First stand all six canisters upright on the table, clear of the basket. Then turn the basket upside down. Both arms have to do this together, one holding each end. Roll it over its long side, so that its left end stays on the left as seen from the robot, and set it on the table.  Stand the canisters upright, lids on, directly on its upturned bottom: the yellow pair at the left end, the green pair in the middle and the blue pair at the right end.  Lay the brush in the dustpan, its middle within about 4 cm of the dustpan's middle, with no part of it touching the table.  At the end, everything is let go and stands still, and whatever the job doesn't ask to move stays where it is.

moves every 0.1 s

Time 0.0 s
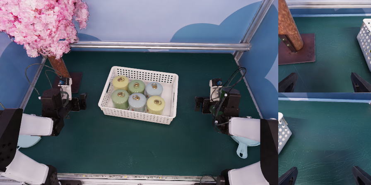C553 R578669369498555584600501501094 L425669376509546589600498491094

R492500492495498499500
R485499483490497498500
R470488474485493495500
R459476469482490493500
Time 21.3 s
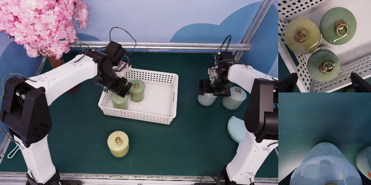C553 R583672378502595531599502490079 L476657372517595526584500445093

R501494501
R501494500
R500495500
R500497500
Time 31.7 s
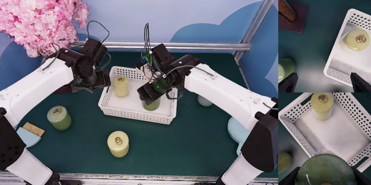C553 R512641354470589535577501564080 L453642369490589545597499523093

R522488433506490505490 L528509540503488506500
R523492432505490505490 L528511538502489507500
R522494433505490505490 L529512537502490507500
R523497434505491505490 L528513536501490507500
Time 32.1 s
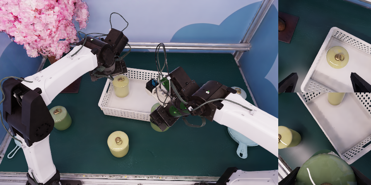C553 R519641331464587534570500572080 L467641384487585550595496531093

R516511450504494505490 L523522530501491507500
R510524465503496505490 L518531524500492507500
R503538486503500504490 L509541514498493508500
R496542500504501504490 L507544511498494507500
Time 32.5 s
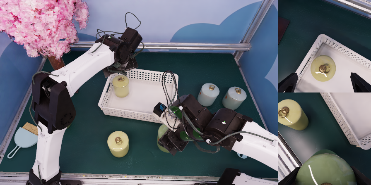C553 R525652317463588530565502576080 L475647393484584552593496536093

R492536507505502505490 L501542505497496507500
R489529511507501507490 L498539500497497506500
R488519511507501507490 L495532497497498507500
R489512510506501506490 L494529495496498507500
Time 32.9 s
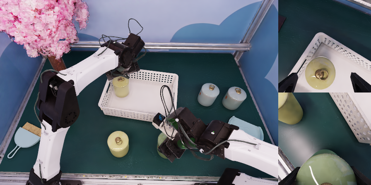C553 R525665316463588530566502576080 L477653394483583552593496537093

R490505509506501506490 L495522495497498507500
R490504509506501506490 L495521495497498507500
R494508505504501504490 L494522494496498507500
R497511503503500502490 L494522493495499507500
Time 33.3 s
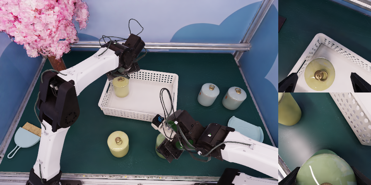C553 R524668317462587531566502575080 L477653395481583553592496538093

R500511501501500500490 L494521494495499506500
R502509499501500499490 L495516495496499505500
R500504501 L496509496497500503500
R499502502 L498502497
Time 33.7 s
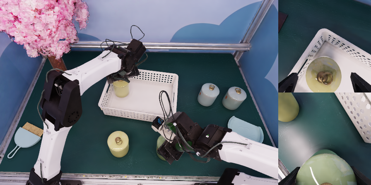C553 R525671316464588530566502575080 L475658393477584550592502539093

R499502501 L499499498
R500502501 L500498499
R500501501 L500498500
L500498500
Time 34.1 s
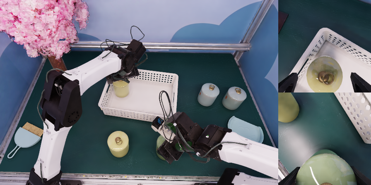C553 R525671317463588530566502575080 L475658393477584549592503539093

L501498500
L501497500
L501497500
L501497500
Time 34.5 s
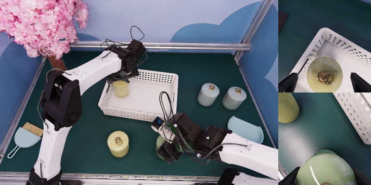C553 R525671317462587532566501575080 L475658393477584549592503539093

L501498500
L501498501
L501498500
L501498500
L501498500
L501498500
L501498501
L500498501
L500498501
L500498500
L500498500
L500498501
L500498501
L501498500
L501498500
R501501500499500500515 L502504500501499499500
R500501500499500500515 L504511500502499499500
R501502499499500499514 L503519499
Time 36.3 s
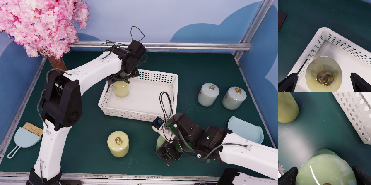C553 R525671317463587532566500575093 L475660393477584550592503538093

R501502498 L502524499
R503492497498500499500 L502523501
R503482496497500498500 L502521503503499498500
R502462497 L502522503503499499500
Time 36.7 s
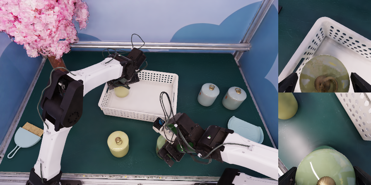C553 R526669316465589530566500575093 L475668392477584549593503538093

R499446499 L501523502
R499440502 L501516502501499499500
R502443502498500500500 L501511501
R508462521493508499500 L501506501500499500492
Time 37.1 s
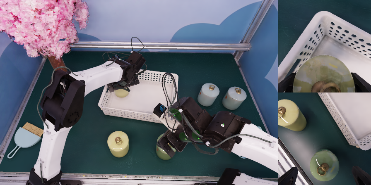C553 R525649319462586534567500574093 L475671392478583550593502538092

R512479539489516498500 L500504499500499501492
R516499557484523497466 L499503499499499501460
R514509563483524498466 L500502499499499501460
R514511566483525500483 L499502498499499501460
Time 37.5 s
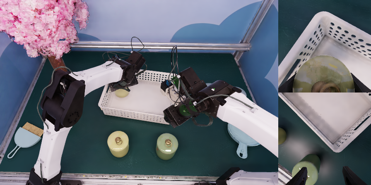C553 R532649338477593530585504553060 L475671392478583551593502538080

R512508568485526501500 L498502497498499501460
R512508569485527501500 L498481497499499501460
R512510567484528501500 L498459497
R514512565483529501500 L498428497501499500490
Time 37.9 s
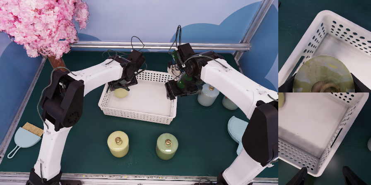C553 R538652363487596523597507525060 L475667391477585547593504537080

R516514563481530500500 L498403500505499498490
R516514557481529499500 L487403485507498498490
R517515551481528499500 L474413467505498499490
R513513538485523500500 L455436440502497501490
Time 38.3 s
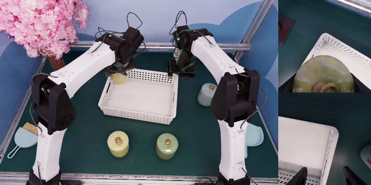C553 R543654389491598516599509496060 L473640387481583552593498537080

R510512528488519501500 L446453426501497502490
R507510507489512500500 L439468416500496502490
R504508495491507500500 L440471418501496502490
R503509484490504500500 L442472421502496501490
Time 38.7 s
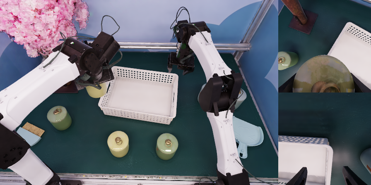C553 R545656396493599513598509484060 L453629360479584550592500538080

R502507488492502500500 L443474422502496501490
R501507492494502501500 L442477425502497500490
R500506495496501501500 L440481428502497500490
R500509496496501501500 L432490450503497500490
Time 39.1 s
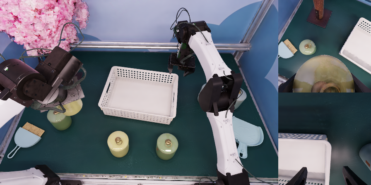C553 R545655394493599510598508482060 L434620335482583553591495540080

R500508497497501501500 L423498471505498501490
R500506499 L417514508505499505490
R500504500 L423522539506505508490
R499502501 L433529569506511508490
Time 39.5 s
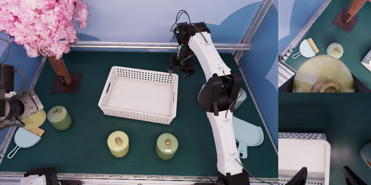C553 R545657393493600507598508481060 L403627329472583548583496556080

L437531589507515509490
L440530594510515508490
R499498502 L437527591513511509490
R499497502 L446528575514507508490
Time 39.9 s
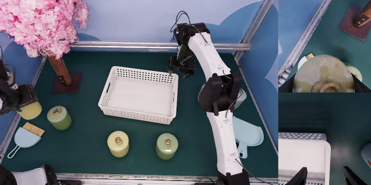C553 R545658393493600507598508481060 L386646350475586544587501549080

R500497501 L455529563515505508490
R500498501 L471534545513504507490
R500498501 L481537531511503505490
R500498500 L487525523510502505490
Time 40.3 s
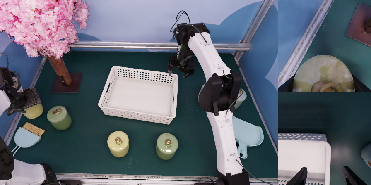C553 R545658393493599507598509481060 L379663358475585545589502546080

R500498500 L489514521510501504490
R500498499 L490507519509501504490
R500498499 L491508516507500503490
R500498499 L494511510504500501490
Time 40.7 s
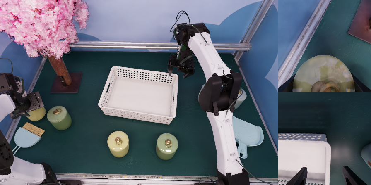C553 R545658393493599507598509481060 L379669359475585547589502545080

R500498499 L497512506502500499490
R500498500 L496505506
R500498500 L495500509504500501490
R500497500 L495500509504500501490
R500497500 L495499509504500501490
R500497500 L495500509504500501490
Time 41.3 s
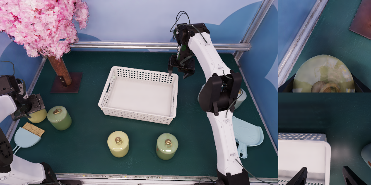C553 R545658393493599507598508481060 L379671358475586545589502545080

R500497500 L495500509504500501490
L496499508504500501490
L497499505
L498499503
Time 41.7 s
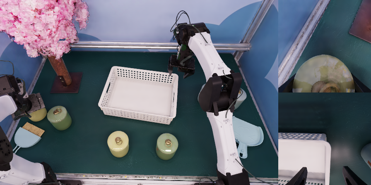C553 R545658393493599507598509481060 L379672360475584548589501545080

L499499502
hold
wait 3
L500503501
L499508501
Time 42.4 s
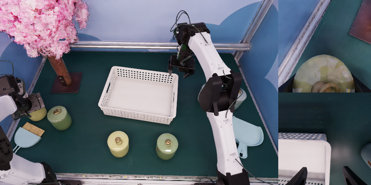C553 R545657393493599507598509481060 L378672360474584549589501545080

L500508500
L501508498
L502508496498500499515
L502508495497500498515
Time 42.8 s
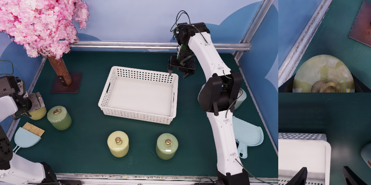C553 R545657393493599507598509481060 L378671362473582551589501545086

L503508495497500498514
L504510493496500498500
L504510493496500498500
L504509493496500498500
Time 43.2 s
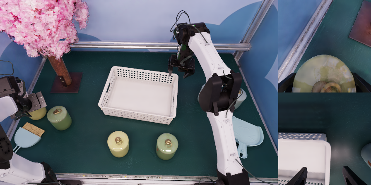C553 R545657393493599507598509481060 L378672361474582551589501545093

L503507494496500498500
L503506494496500498500
L503494494496500498500
L503482494497500498500
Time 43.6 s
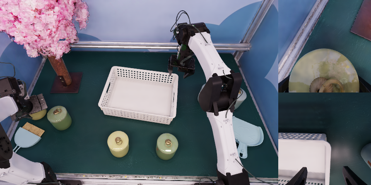C553 R545657393493599507598509481060 L379675359476585546589501545093

L502460497
L499440501
L500428502503500502500
L505429499
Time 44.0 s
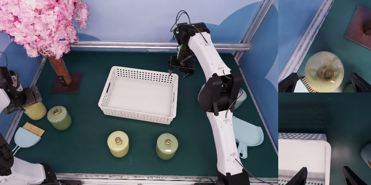C553 R545657393493599507598509481060 L378659360475585547589501545093

L527448492498502500500
L548465486496504500500
L569483481495507499500
L574491479496506499500
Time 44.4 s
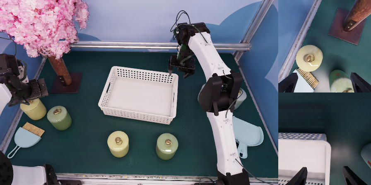C553 R545657393493599507598509481060 L395648359481585548593501536093

L573498476496504499500
L571503476495503499500
L569502477496502499500
L568501478497501500500
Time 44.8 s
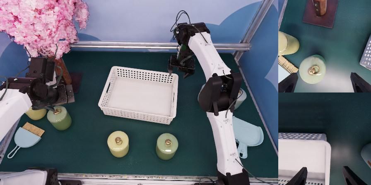C553 R545657393493599507598509481060 L422649353489588546598501522093

L568500479497500499500
L567499480498499499500
L568498488498499498500
L571496496499500497500
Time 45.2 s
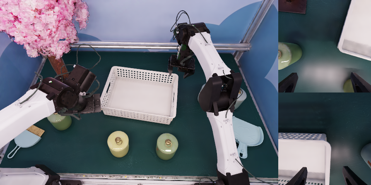C553 R545657393493599507598509481060 L448652346495591541599501511093

L567495516499502496467
L562497532499505495467
L542499555498507495482
L528500568498510495500
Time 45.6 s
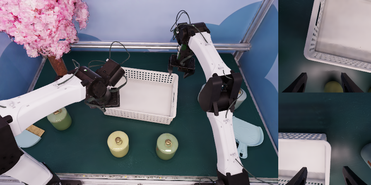C553 R545657393493599507598509481060 L467654356500593536600498505061

L509499576498511496500
L498499578499513497500
L494499576498514497500
L493501573497515498500
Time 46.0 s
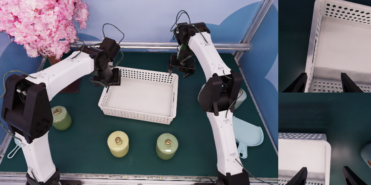C553 R545657393493599507598509481060 L466657383506594533600494498061

L493502568496515498500
L492503561495515499500
L494502546496513500500
L495500535498511500500
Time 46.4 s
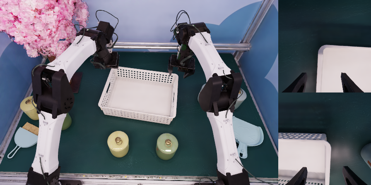C553 R545657393493599507598509481060 L464658407511594532599492488061

L498500511497508501500
L500499499497505501500
L500499492496503501500
L501497495
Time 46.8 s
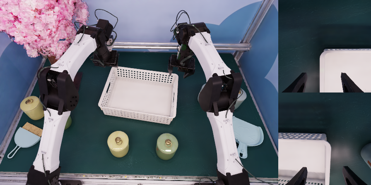C553 R545657393493599507598509481060 L464659409512595530598492484061

L501497498
L501498499
hold
hold
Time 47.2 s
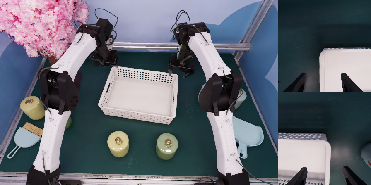C553 R545657393493599507598509481060 L464658409512595529598492483061

hold
hold
hold
hold
R499509503504501500500 L502508504502502500500
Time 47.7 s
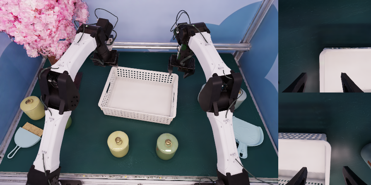C553 R545658393493599507598509481060 L464658409512595529598492483061

R498518507507503500500 L503516507503503500500
R499527505506503500500 L503526507502503500500
R498529512508502501500 L503525507503502499500
R499534512506502500500 L503521508505501498500
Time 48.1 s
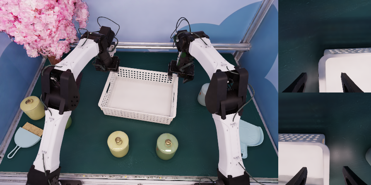C553 R546665391492599509597510479060 L464670409512596525598493481061

R500536510504501499500 L502521506505501498500
R501532508503501499500 L501514505506500498500
R501528506 L501505507507500498500
R501519504502501499485 L501492508507500498484
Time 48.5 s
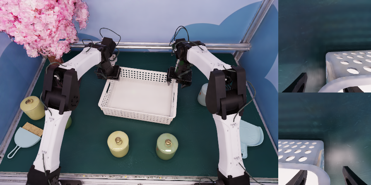C553 R545675392492599510597510479057 L464682408511597523598493481057

R502511503501501498485 L502483508507500498484
R502504503501501499460 L501481506506500498460
R502504502500501498460 L500481504505500499460
R502504501500501498471 L500482503505500499470
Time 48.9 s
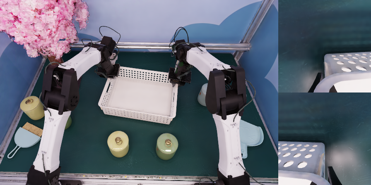C553 R545676392491599511597511479008 L464680409514596526598491480008

R503504500500501498492 L498488501503499500491
R505504499499501497492 L497489501503499501493
R505504499499501496493 L497489501503499502493
R505504499499501496493 L497489501503500502493
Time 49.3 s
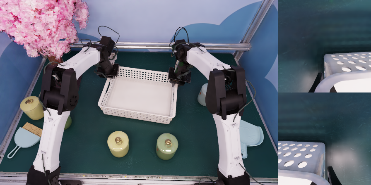C553 R545676393490599512597512480008 L464680409515596526598490481008

R505504499499501497493 L497489501503500502493
R505504499499501497493 L497489502503500502493
R506504499499501497493 L498490502503500502493
R506504498499502496493 L498490503503500502493
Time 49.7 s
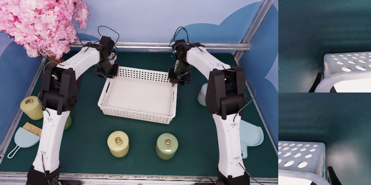C553 R544676393489599512597513480008 L464679409514595526598490481008

R509499498498499496493 L500486497503498502493
R512494498498497496493 L501482492503495502493
R516491499498492496493 L505480480503490501493
R519493498497488496493 L510482471502487501493
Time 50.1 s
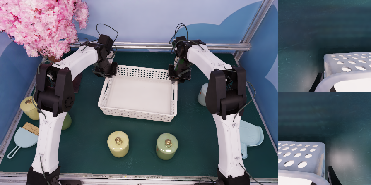C553 R544672394488598514598514487008 L463674405512595529599492487008

R523501497496486495493 L516492464501485501493
R525509499497486495493 L519501463501485500493
R522518498497488495493 L517510468500487500493
R518524498496491495493 L514515474500490501493
